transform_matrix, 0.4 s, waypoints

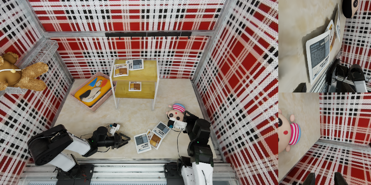R 245 -326 235, 94 -4 -35, 35 0 94, 25. L 161 16 61, 17 -91 -39, 9 -38 92, 44. Camera -117 -64 881, 63 0 -77, 0 -100 -1
right matrix: 0.034 0.350 0.936 0.245 0.999 -0.001 -0.036 -0.326 -0.011 0.937 -0.350 0.235; gripper: 0.025
left matrix: 0.982 0.088 0.169 0.161 0.190 -0.376 -0.907 0.016 -0.016 0.922 -0.386 0.061; gripper: 0.044

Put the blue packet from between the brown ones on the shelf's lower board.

right matrix: -0.023 0.378 0.926 0.227 1.000 0.014 0.019 -0.325 -0.005 0.926 -0.378 0.221; gripper: 0.026
left matrix: 0.981 0.093 0.168 0.161 0.191 -0.381 -0.904 0.017 -0.020 0.920 -0.392 0.059
